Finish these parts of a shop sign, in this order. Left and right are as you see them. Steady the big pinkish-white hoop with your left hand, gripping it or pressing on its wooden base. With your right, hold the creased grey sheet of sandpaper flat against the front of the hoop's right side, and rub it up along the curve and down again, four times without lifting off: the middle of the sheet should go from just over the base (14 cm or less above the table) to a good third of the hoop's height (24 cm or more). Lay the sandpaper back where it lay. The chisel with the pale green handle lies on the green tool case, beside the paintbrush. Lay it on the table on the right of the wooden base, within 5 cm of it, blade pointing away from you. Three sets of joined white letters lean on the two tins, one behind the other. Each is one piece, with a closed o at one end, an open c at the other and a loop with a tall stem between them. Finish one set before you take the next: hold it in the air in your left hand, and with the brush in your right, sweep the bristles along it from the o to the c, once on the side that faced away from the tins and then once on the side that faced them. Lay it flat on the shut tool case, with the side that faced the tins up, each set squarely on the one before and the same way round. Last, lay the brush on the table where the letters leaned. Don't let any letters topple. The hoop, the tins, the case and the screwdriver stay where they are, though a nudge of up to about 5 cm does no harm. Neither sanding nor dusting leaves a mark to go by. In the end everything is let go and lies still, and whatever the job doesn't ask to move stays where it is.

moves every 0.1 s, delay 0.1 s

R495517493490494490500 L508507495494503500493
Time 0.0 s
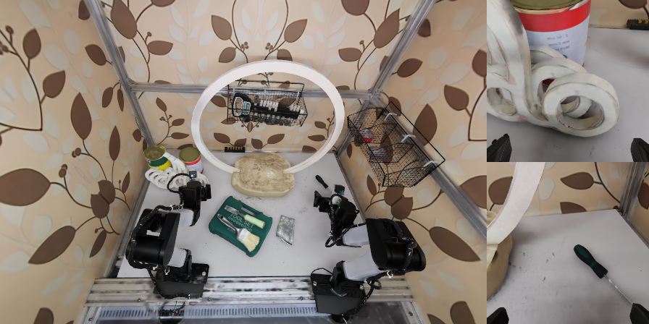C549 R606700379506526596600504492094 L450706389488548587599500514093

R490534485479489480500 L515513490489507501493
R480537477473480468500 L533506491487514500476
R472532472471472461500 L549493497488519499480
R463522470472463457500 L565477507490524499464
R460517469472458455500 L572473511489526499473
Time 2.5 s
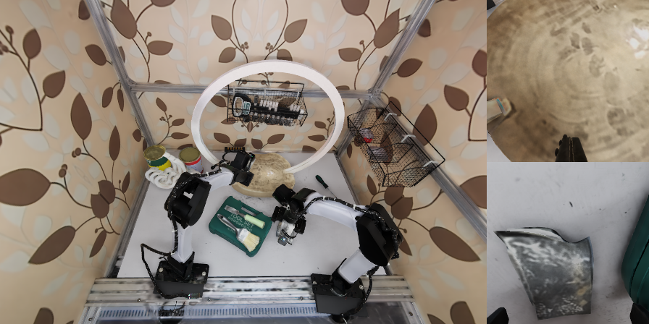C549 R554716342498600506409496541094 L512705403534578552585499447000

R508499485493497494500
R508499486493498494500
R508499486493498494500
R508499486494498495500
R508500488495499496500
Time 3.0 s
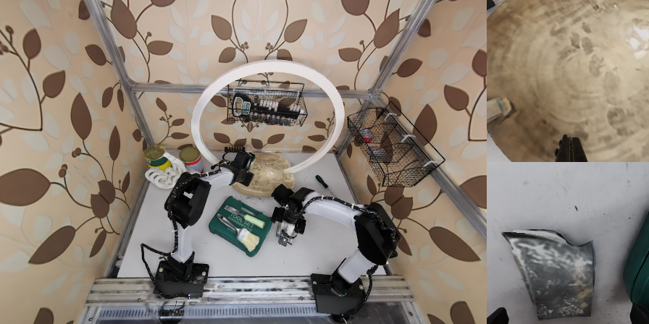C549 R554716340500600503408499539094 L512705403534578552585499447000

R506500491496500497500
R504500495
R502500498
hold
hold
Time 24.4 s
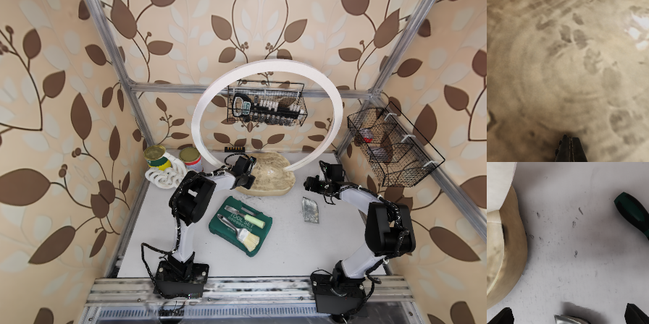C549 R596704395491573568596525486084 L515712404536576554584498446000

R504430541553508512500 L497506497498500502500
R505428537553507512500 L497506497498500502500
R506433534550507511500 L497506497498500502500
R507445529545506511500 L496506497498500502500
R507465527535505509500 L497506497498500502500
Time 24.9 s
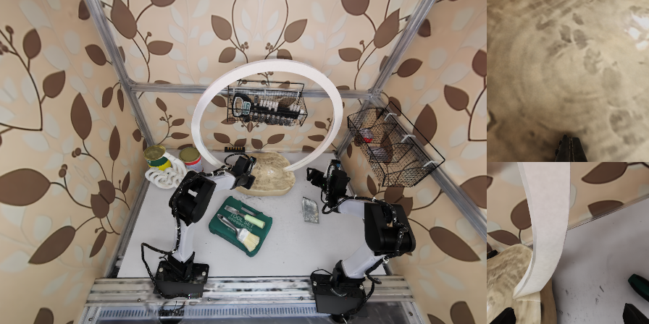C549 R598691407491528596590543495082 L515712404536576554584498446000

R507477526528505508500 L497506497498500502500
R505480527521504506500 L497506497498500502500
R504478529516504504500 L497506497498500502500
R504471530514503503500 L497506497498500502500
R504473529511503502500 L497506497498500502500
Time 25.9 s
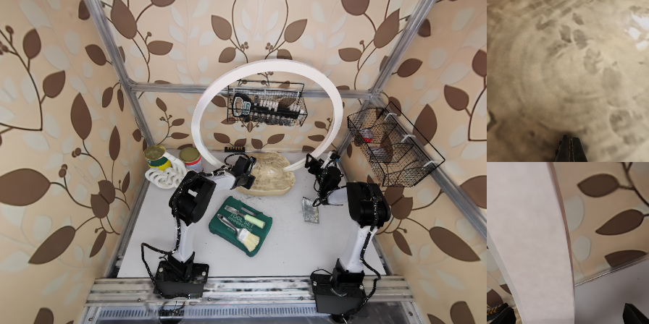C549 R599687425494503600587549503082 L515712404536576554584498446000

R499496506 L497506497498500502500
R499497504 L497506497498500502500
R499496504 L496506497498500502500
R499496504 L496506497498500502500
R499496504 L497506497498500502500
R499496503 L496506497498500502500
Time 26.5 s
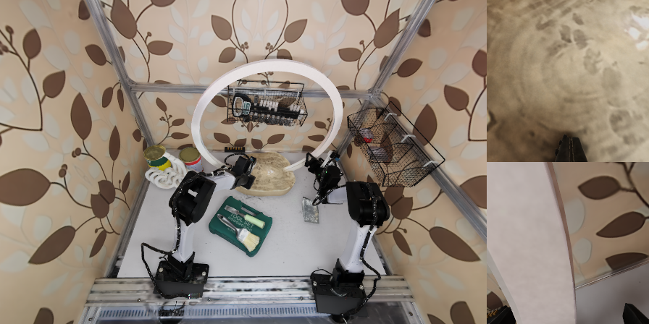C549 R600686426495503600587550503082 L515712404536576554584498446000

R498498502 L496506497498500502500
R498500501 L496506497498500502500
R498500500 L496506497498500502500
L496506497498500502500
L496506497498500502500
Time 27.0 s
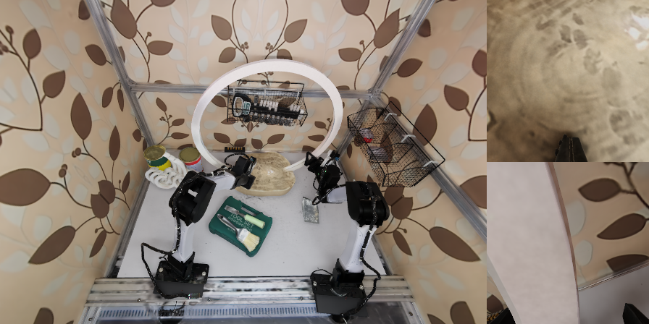C549 R599686426495502600586550503082 L515712404536576555584498446000

L496506497498500502500
R500499500500500500495 L496506497498500502500
R500500500500500500495 L496506497498499502500
R500500500500500500490 L496506497498499502500
R500499500500500500490 L496506497498500502500
R500499500500500500490 L497506497498500502500
R500499500500500500490 L497506497498500502500
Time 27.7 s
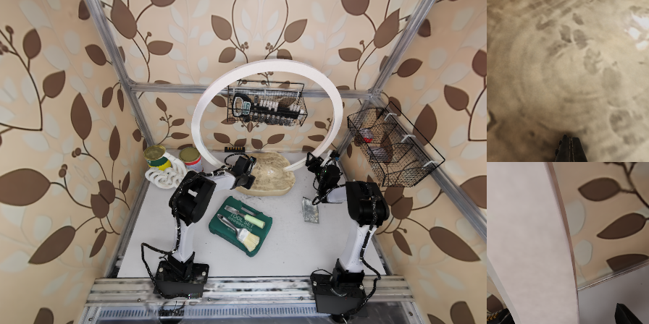C549 R599686426495503600586550503067 L515712404536576555584498446000

R500499500500500500490 L497506497498500502500
R500499500501500500490 L497506497498500502500
R500498500501500500490 L497506497498500502500
R501499500500500500490 L497506497498500502500
R502500500500501500490 L497506497498500502500
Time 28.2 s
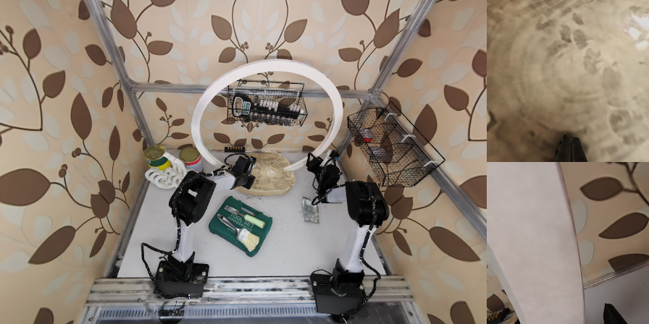C549 R598686427494502600586550504049 L515712404536576555584498446000

R504501500500501500490 L497506497498500502500
R505502499499502500490 L497506497498500502500
R505502500499502500490 L497506497498500502500
R505503500499501500490 L497506497498500502500
R506504500498502500490 L497506497498500502500
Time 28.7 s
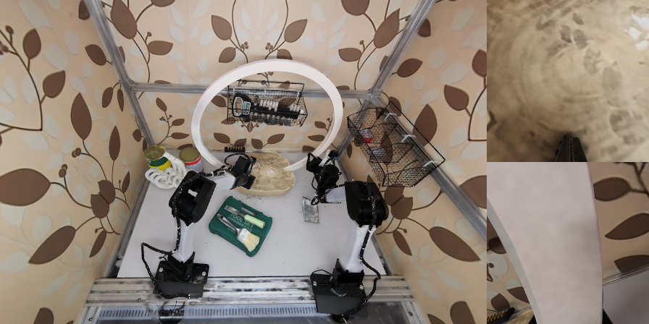C549 R597685427493501600586551506035 L515712404536576555584498446000

R506504499498502500495 L497506497497500502500
R505504499498502500495 L497506497497500502500
R506503498499503500495 L497506497498500502500
R508502497499504500505 L496506497498500502500
R506502492499506500500 L496506497498500502500
R505502488499507500500 L497506497498500502500
R503502484499507500500 L496506497498500502500
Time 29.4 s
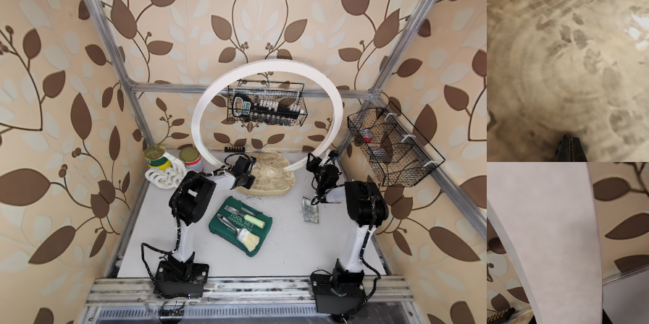C549 R597685426493501600586551505035 L515712404536576555584498446000

R501503481499507499500 L496506497498500502500
R499503483499505499500 L496506497498500502500
R496503486499503498500 L496506497497500502500
R496503489499502498500 L496506497497499502500
R496503491 L497505497
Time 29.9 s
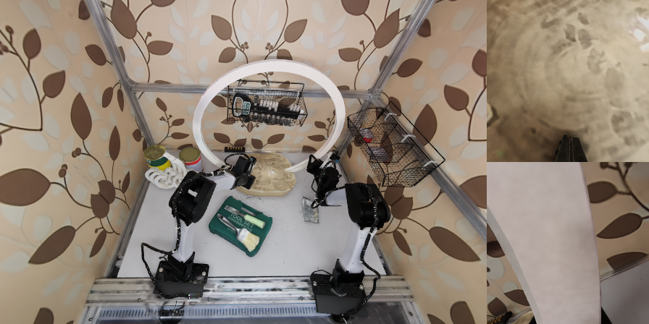C549 R598685423499501600585553500034 L515712404536576554584498446000

R496502492499501497526 L498505497
R496501492500501497526 L497505498
R494498489501500498519 L497505498
R491489487503497498505 L497505498
R489500474498496498513 L497505497
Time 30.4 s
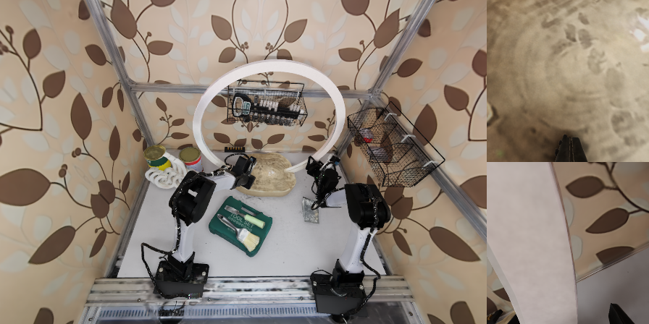C549 R600688421503505600586551494063 L515712404536576554584498446000

R488512464492496498511 L497505497
R486523458483494497513 L497505497
R487529457476493496508 L497505498
R487524461472492495507 L497505498
R486523463469490495500 L497505497
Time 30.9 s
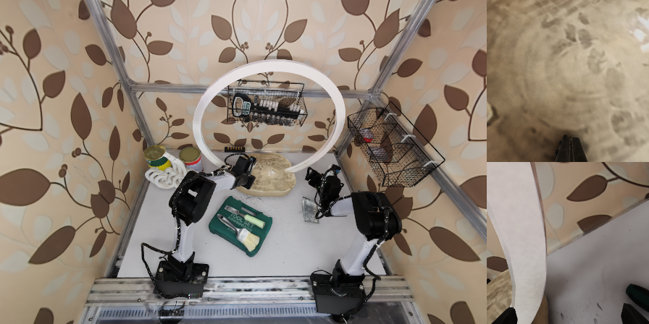C549 R600698406504529596588545483081 L515712404536576554584498446000

R485526463466489495500 L497505497
R485529462463488496500 L497505498
R485525461462487496505 L497505498
R485521459461486497505 L497505497
R484518456460485497506 L497505498
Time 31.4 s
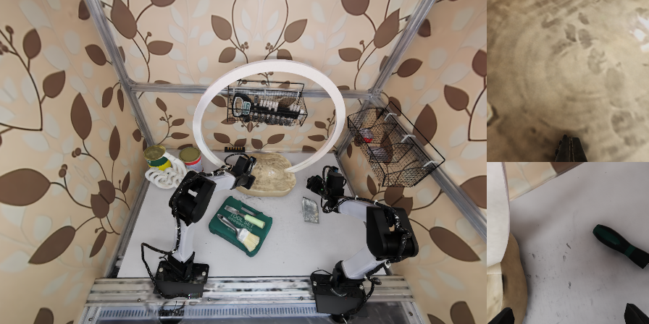C549 R601706394503567574592527472087 L515712404536576554584498446000

R484516455459484498500 L497505497
R483515456460484499500 L497505498
R483518458460483499500 L497505498
R482522461461484500500 L497505497
R482521464463484501500 L497505497
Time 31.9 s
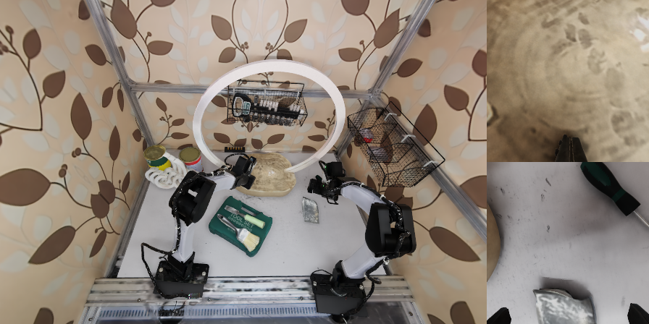C549 R600709383502593536597507476090 L515712404536576554584498446000

R483516470469486502500 L497505498
R482513475474487503500 L497505498
R481510481479488504500 L497505497
R480509486483490504500 L497505498
R480506490488491504500 L497505498
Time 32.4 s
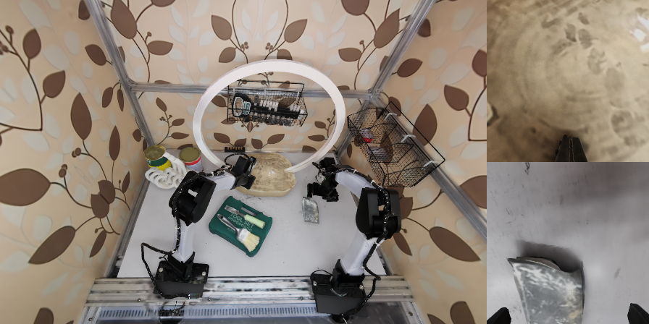C549 R600715378502600506599499484090 L515712404536576554584498446000

R481504493492493504500 L497505498
R482502495496494505500 L498505497
R483501497498495505500 L498505497
R483501498498496505500 L497505497
R483501499499496505500 L497505497
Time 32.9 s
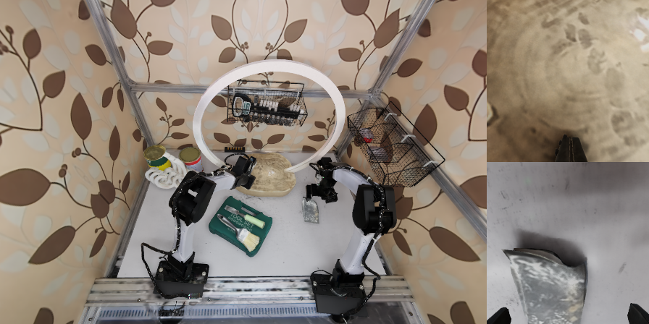C549 R599716376502600500599498487090 L515712404536576554584498446000

R483501499499496504500 L497505498
R486501500499497504500 L497505498
R491501500499498503500 L497505497
R496500500 L497505497
L497505498
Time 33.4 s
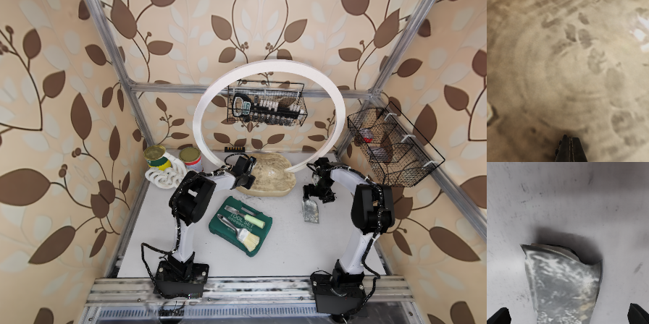C549 R595716376499600499600501490090 L515712404536576554584498446000

L497505498
L497505498
L497505497
L497505497
R500504505502502500500 L497505497
R499507509504505500500 L497505497
R498516509504506500500 L497505498
R497524506503506500500 L497505498
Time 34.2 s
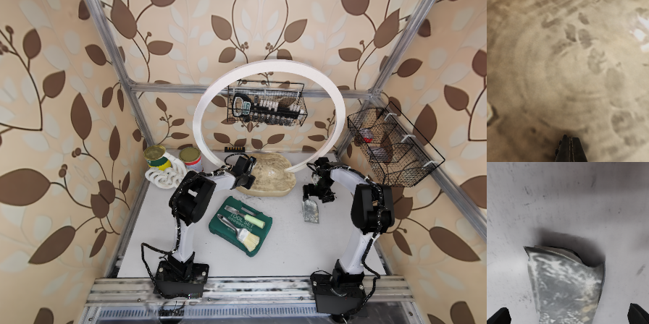C549 R595717377498600501599502489090 L515712404536576554584498446000

R498530500500505500500 L497505498
R498531498499504500500 L497505497
R499527498500503499500 L497505497
R499524497500503499500 L497505498
R500518497 L497505498
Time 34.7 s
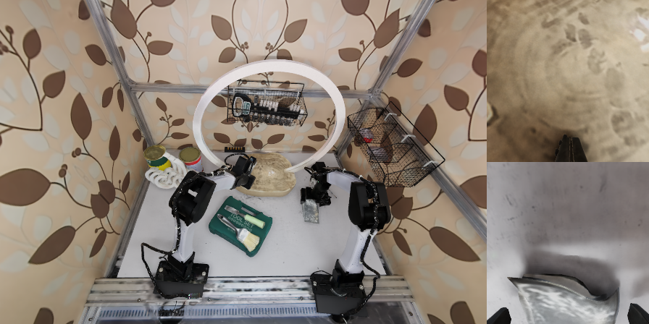C549 R594726376498600499599502486090 L515712404536576554584498446000

R501515498499502499500 L497505498
R501511498 L497505497
R501509498 L497505497
R501509498 L497505498
R501509498 L497505498
R501509498500502500495 L497505498
R501509498500502500495 L497505497
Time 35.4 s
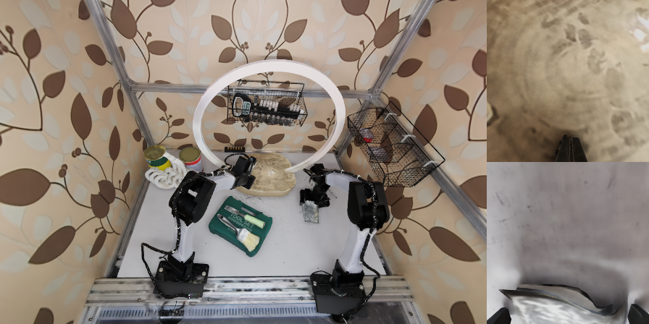C549 R594727376499600499599501485089 L515712404536576554584498446000

R501509498500501500490 L497505497
R500508498499501501490 L497505498
R498508498499501501490 L497505498
R497508498499501502490 L497505498
R497507498499501502495 L497505497
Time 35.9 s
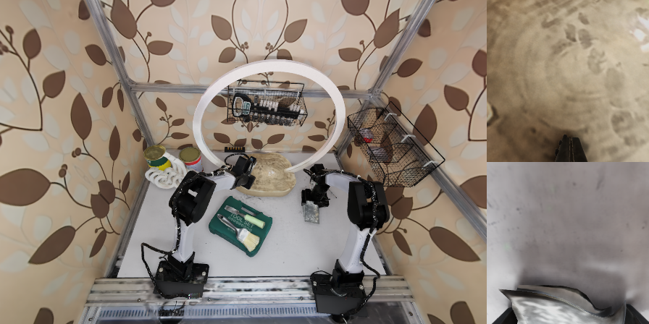C549 R595728376501600500599499484079 L515712404536576554584498446000

R497507497499500502495 L497505497
R497507497499500502495 L497505497
R497507497499500502505 L497505497
R497507497 L497505497
R497507497 L497505498
R497507497 L497505497
R497507497 L497505498
R497507497 L497505497
R497507497 L497505498
R497507497 L497505497
R497507497 L497505497
R497507497 L497505498
R497507497 L497505498
R497507497 L497505497
R498503497 L497505497
R498499496 L497505498
R499486507507499501500 L497505498
R501472517515499500500 L497505498
R504454527528498499500 L497505497
R507435536540498497500 L497505497
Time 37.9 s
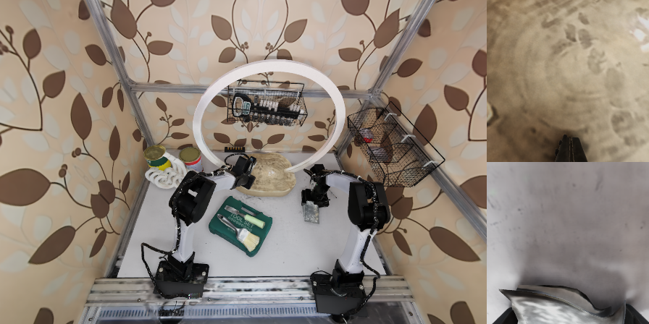C549 R595726378500600506599501484079 L515712404536576554584498446000

R510424541549497496500 L497505497
R512422544553498495500 L497505498
R514427545554498494500 L497505498
R514429547555499494500 L497505497
R515430546556500494500 L497505497
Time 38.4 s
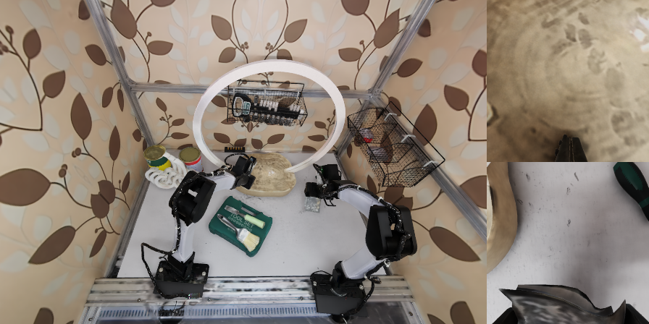C549 R595706387499582557599508492079 L515712404536576554584498446000

R516427544556500494500 L497505498
R515426540556501495500 L497505497
R514423537556501495500 L497505497
R512424531554501497500 L497505498
R511427525551501498500 L497505497
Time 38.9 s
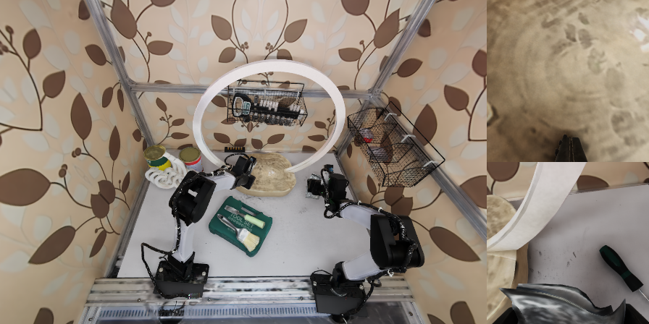C549 R598695396500543590600509496079 L515712404536576554584498446000

R509445521543502500500 L497505498
R508458518536502501500 L497505497
R505471521527502502500 L497505498
R502478524520502503500 L497505498
R500476529516501504500 L497505497
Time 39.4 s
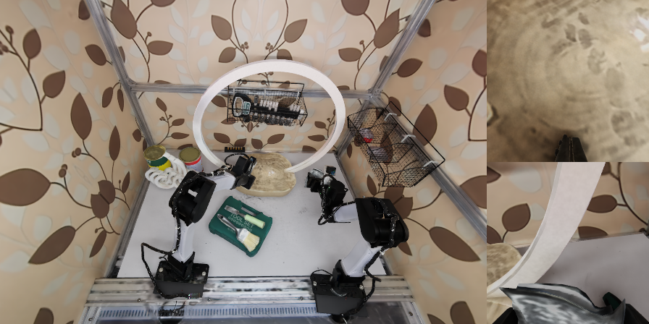C549 R599696403500519598599511498079 L515712404536576554584498446000

R499471533514502504500 L497505497
R497469530513501503500 L497505498
R496474524511501502500 L497505497
R498479516509501502500 L497505498
R500480512508502502500 L497505497
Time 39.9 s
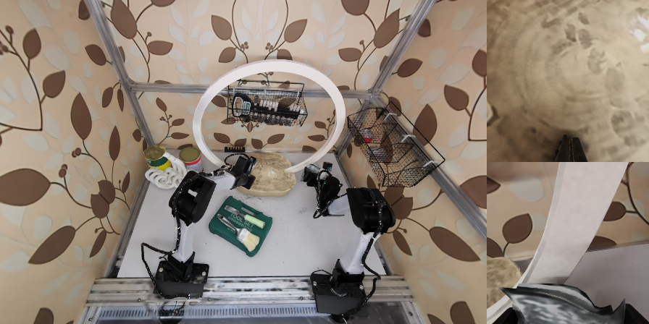C549 R597696413498514599599515499079 L515712404536576554584498446000

R501477508508502501500 L497505498
R502474507509502501500 L497505498
R503474506509502501500 L497505497
R503474506509502501500 L497505497
R503475506509502500500 L497505497
R503475506508502500500 L497505498
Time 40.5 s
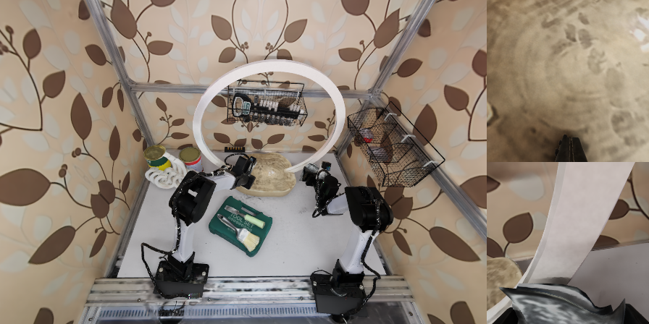C549 R597696413498514599599516500079 L515712404536576554584498446000

R503478505507502500500 L497505497
R502485502505502500500 L497505498
R501490500503501500500 L497505498
R501492500 L497505498
R500495500 L497505497
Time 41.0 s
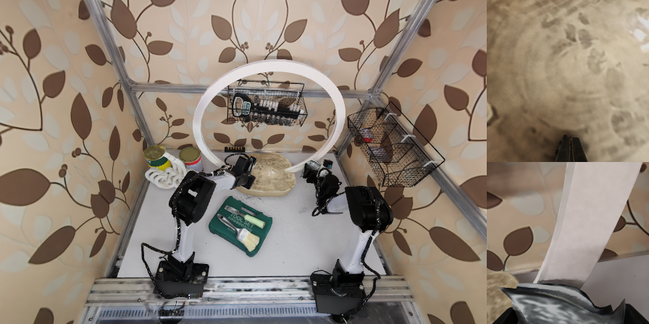C549 R598691415500508600599516499079 L515712404536576554584498446000

R500495500 L497505497
R500495500 L497505498
R500495500 L497505497
R500497500 L497505497
L497505497
R500502500 L497505497
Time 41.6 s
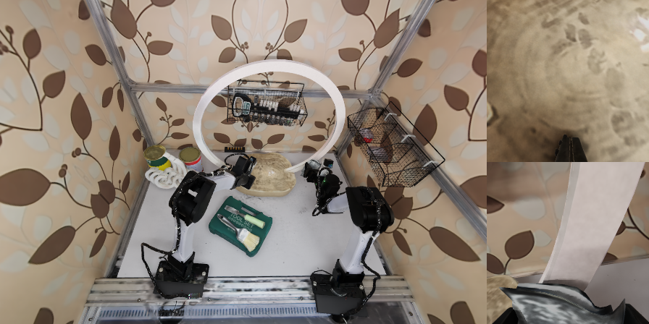C549 R598690415500506600599516499079 L515712404536576554584498446000

R499502500 L497505497
R500502500 L497505498
R500503500 L497505498
R500502500 L497505497
L498505497
L497505498
L497505498
L497505497
L497505497
R502503507496501500500 L497505498
R503505515492502500500 L497505498
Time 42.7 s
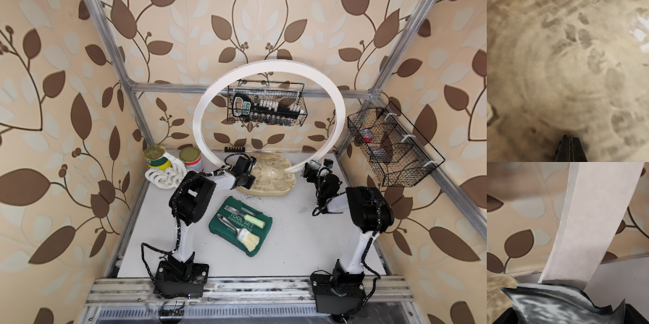C549 R598690415500507600599516499079 L515712404536576554584498446000

R516478514495504495500 L497505498
R529454507500506490500 L497505497
R533427497494497479500 L497505497
R533404491489489470500 L497505497
R526418496490492476500 L497505497
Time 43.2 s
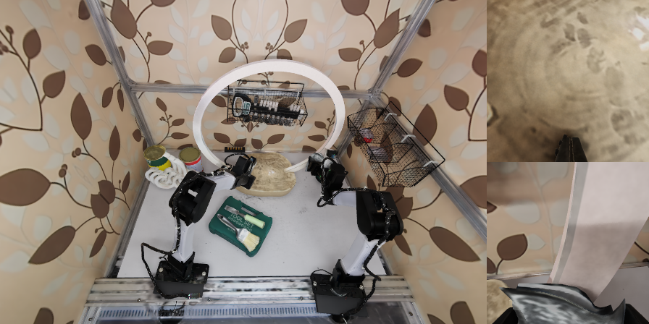C549 R605670419501513599600502499079 L515712404537575554584498446000

R512455502490497485500 L497505497
R492556506484497504500 L497505497
R484626507480495517500 L497505497
R473628504498502527500 L497505497
R463592502521511532500 L497505497
